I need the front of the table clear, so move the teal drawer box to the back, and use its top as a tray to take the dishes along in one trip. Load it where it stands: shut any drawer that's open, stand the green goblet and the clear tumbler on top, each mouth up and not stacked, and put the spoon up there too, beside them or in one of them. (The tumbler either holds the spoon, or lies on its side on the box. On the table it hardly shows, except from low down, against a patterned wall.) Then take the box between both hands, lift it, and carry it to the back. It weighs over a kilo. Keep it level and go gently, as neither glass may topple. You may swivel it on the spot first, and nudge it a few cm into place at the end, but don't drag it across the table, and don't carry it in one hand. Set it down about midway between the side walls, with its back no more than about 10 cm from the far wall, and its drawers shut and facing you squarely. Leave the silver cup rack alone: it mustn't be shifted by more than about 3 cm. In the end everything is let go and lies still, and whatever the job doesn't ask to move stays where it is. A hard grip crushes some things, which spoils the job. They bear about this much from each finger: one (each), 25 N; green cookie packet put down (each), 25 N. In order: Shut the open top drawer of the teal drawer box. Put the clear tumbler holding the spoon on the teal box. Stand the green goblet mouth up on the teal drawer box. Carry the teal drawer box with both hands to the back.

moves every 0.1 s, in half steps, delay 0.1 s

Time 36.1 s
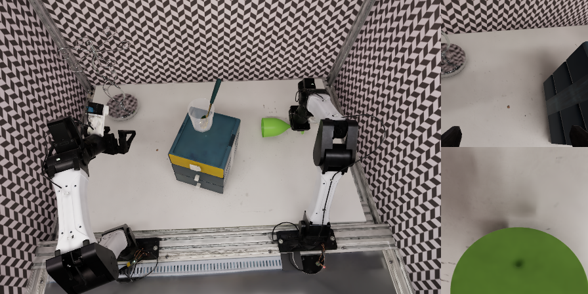C561 R578733406497598520505520402010 L423679366536553577593479471094

R503512488494500498500
R503510488494500498500
R503510488494500498500
R503508488494500498500
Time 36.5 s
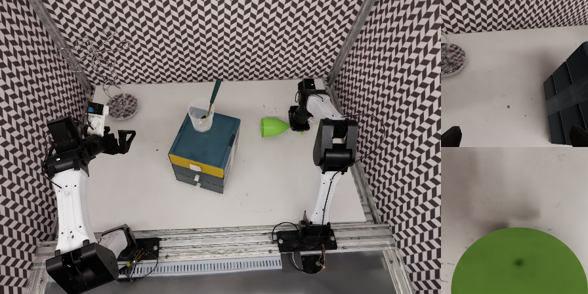C561 R578734406497598520505520402010 L423679366536553577593479471094

R503508488494500498500
R503508490494500498500
R503506490494500498500
R502504492
R504502494
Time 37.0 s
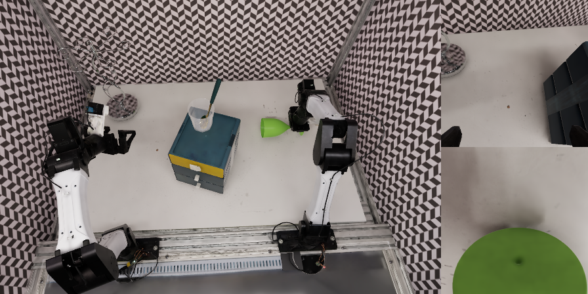C561 R578735405497598519505519402010 L423679366536553577593479471094

R504498498
hold
hold
R500496502
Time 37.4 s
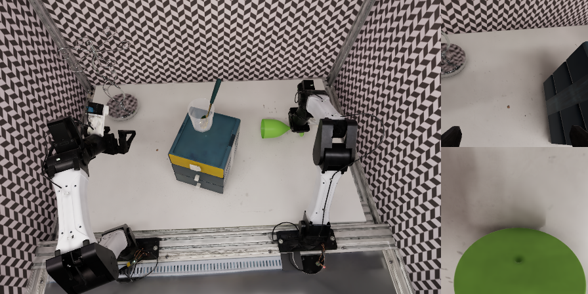C561 R578735404497598517505517402010 L423679366536553577593479471094

R500496504
R500496504
R502496504
R502496504
R502496504
R500496504502500500540
R500496504502500500540
R498496504502500502540
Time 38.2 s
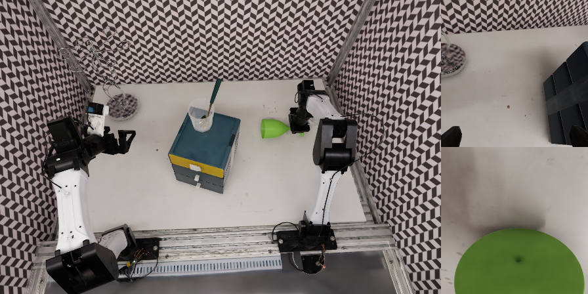C561 R578735404498598517505517402049 L423679366536553577593479471094

R498498504502500502540
R498498502500500502537
R498498502500500502518
hold
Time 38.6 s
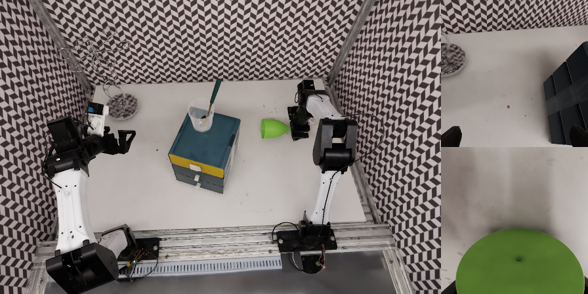C561 R578735404498598517505517402094 L423679366536553577593479471094

hold
R496504498
R498502498
R497480482494500502500
R498456466490500501500
R500430466492500502500
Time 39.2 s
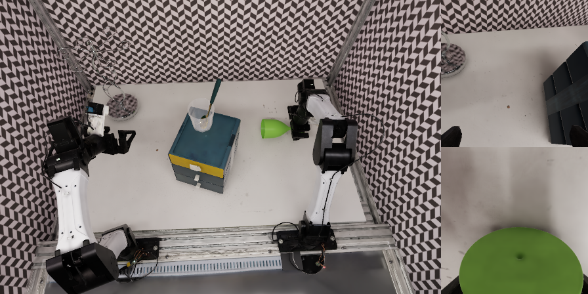C561 R578734403498599515505515401094 L423679366536553577593479471094

R502408470
R503394486506500500500
R504388498514500501500
R504416498514476497500
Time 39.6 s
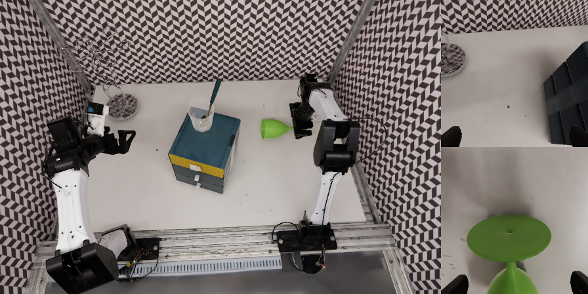C561 R579723402498599514505514401094 L423679366536553577593479471094

R502446494510452493500
R501470490507412484500
R500474494507382478500
R500474496509360474500
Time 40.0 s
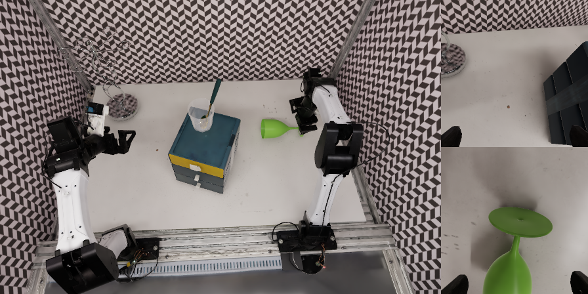C561 R579720401498599515536514408094 L423679366536553577593479471094

R500474500511350473500
R500474502513344473500
R500474502513342473500
R500474502513340473500
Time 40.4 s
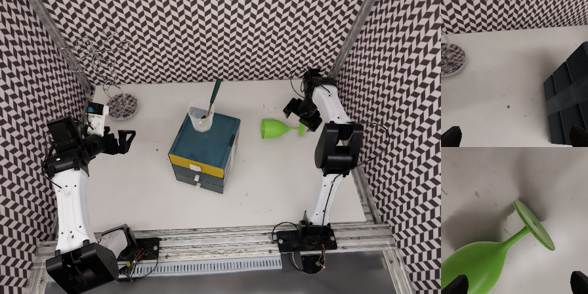C561 R580720401497599515589509455094 L423679366536553577593479471094

R500474502513340473500
R500474502513340473500
R500474502513340473500
R500474502513340473500
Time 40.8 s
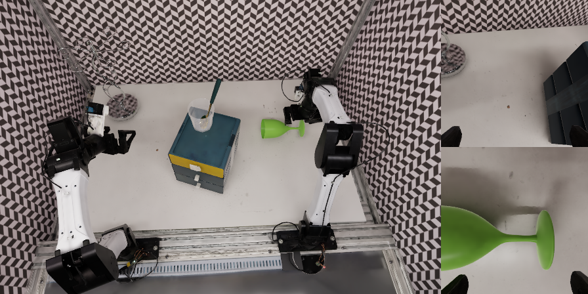C561 R580720401496599515596499528094 L423679366536553577593479471094

R500474502513340473500
R500474502513360475500
R500474502511378479500
R490474497505412472500
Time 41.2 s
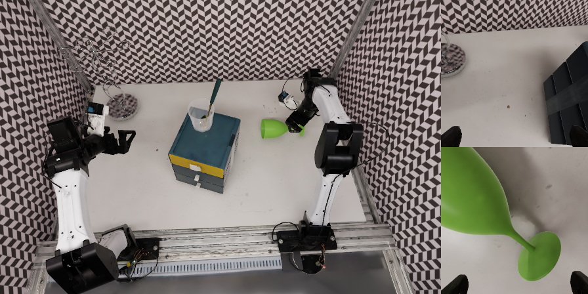C561 R580719402496599514555490583094 L423679366536553577593479471094

R478474493500438466500
R454472492500452458500
R432472492498456456500
R422476490498460454500
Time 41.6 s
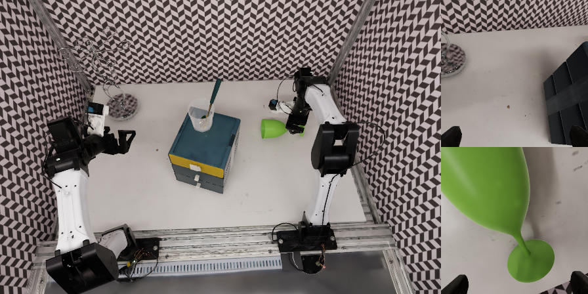C561 R573718402509599514526484595094 L423679366536553577593479471094

R424478490498462454500
R434492493496468458500
R442502493494470462500
R460510498495478474500
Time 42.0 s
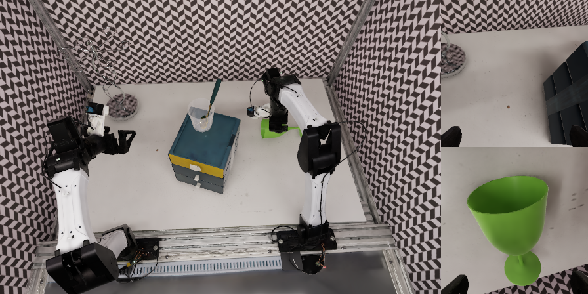C561 R557715401523596518503481598094 L423679366536553577593479471094

R474512499497484482500
R490506499499492490500
R498500500500496494500
R502496500
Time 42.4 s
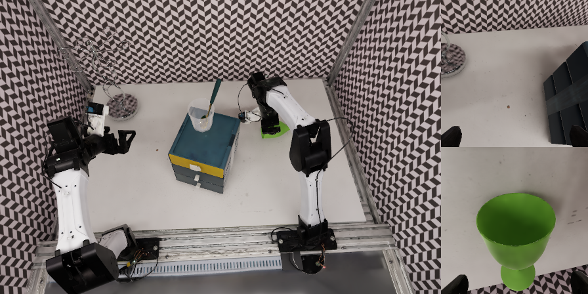C561 R554718401528594518497482598094 L423679366536553577593479471094

R500496500
R500496500
R500496500
R498496500
hold
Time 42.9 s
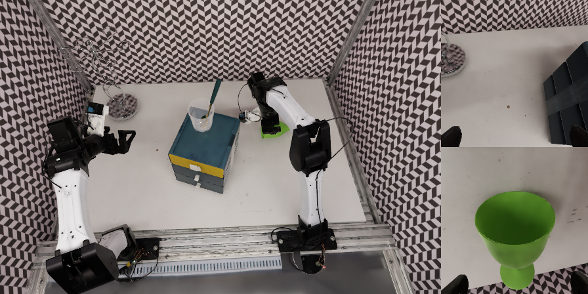C561 R554717402529594518496482598094 L423679366536553577593479471094

R498496498
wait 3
R495520510504500502500
R491542522508500502500
R491544520508500502500
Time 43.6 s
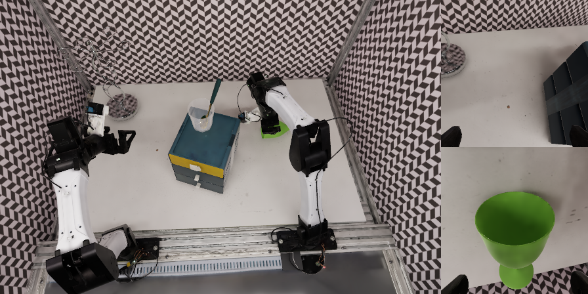C561 R553718402529594519496481598094 L423679366536553577593479471094

R501554514504500502500
R507556510500500500500
R514558507
R514550507
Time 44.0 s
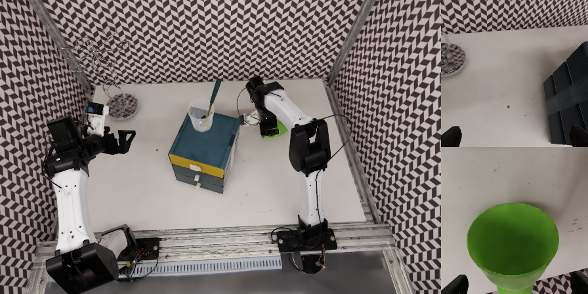C561 R553724403529594521494480598094 L423679366536553577593479471094

R516546505498502500500
R518542505
R516540503496502500500
R516540501
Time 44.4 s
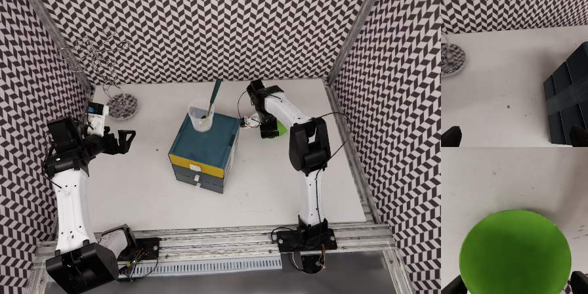C561 R554728403529594521494480598094 L423679366536553577593479471094

R514538499
R514540497494502500500
R514538497494504500500
R512532499
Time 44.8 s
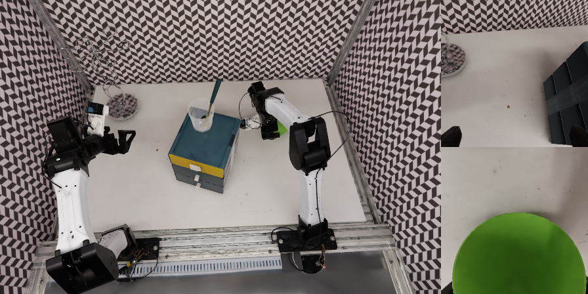C561 R555731404529594520494481598094 L423680366536553577593479471094

R510528497
R508522496
R508522496
R508522496
R508522496
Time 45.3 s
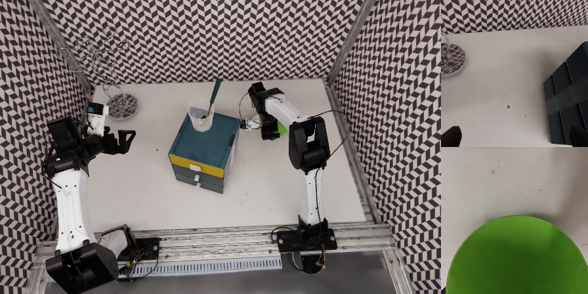C561 R556732404529594519495481598094 L423680366536553577593479471094

R506520496
R504514496
R500506498
hold
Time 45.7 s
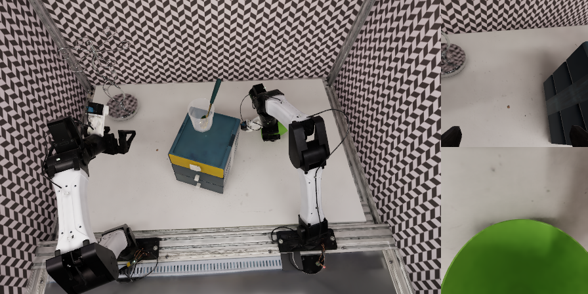C561 R557734404530594518495483598094 L423680366536553577593479471094

hold
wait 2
R500498500500500500495
R500498500500500500495
R500498500500500500493
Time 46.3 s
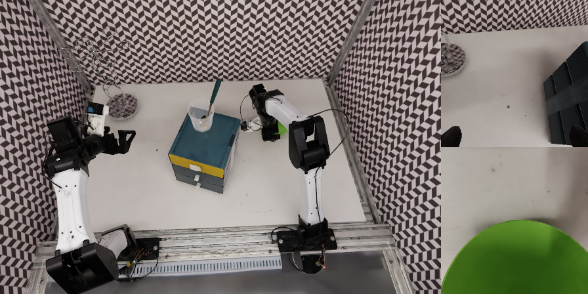C561 R557734404530594518495483598090 L423680366536553577593479471094

R500498500500500500493
R500498500500500500493
R500498500500500500493
R500498500500500500493
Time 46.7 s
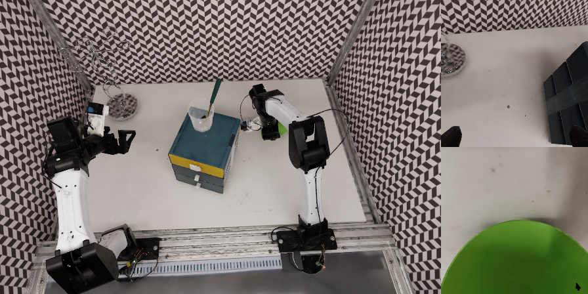C561 R557734404530594518495483598080 L423680366536553577593479471094

R500498500500500500493
R500498500500500500493
R500498500500500500495
R500498500500500500495
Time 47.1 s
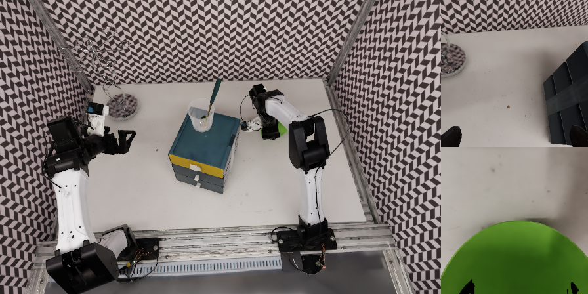C561 R557734404530594518495483598078 L423680366536553577593479471094

R499474490498502500506
R499450482494502502500
R489416479503510514500
R477390481517516527500
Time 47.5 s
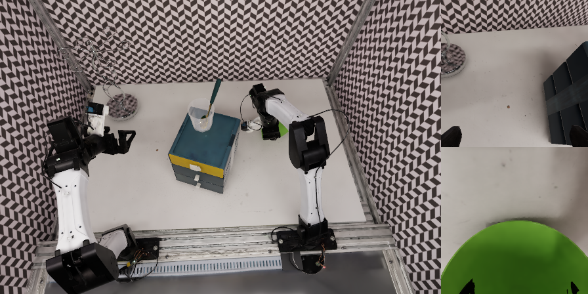C561 R557732402530594515496486599078 L423680366536553577593479471094

R467372472524524537500
R464358468528530544500
R460368462524532545500
R456382458518534547500
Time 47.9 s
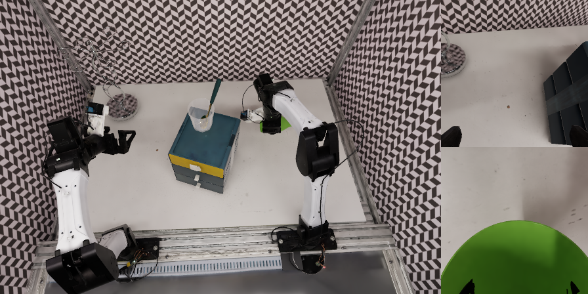C561 R553713399515596524512474596078 L423680366536553577593479471094

R450388459516534547500
R444378463517534549500
R436360465525532549500
R428346460529528550500
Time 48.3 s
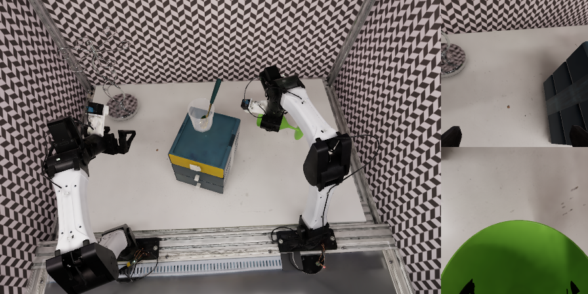C561 R548699393500596528533473591078 L423680366536553577593479471094

R428342452532526548500
R429344448534524548500
R433354440534524546500
R433358436534522546500
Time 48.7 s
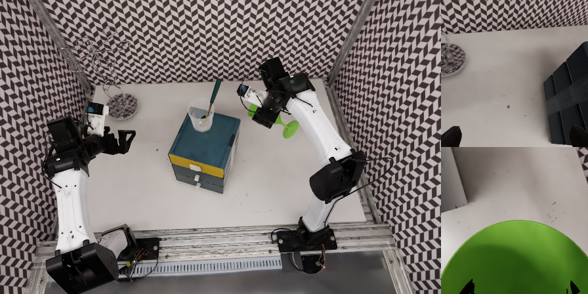C561 R537679385486589543547468582078 L423680366536553577593479471094

R434362430534522548500
R434362428535524550500
R434368428535528552500
R429372432537530556500
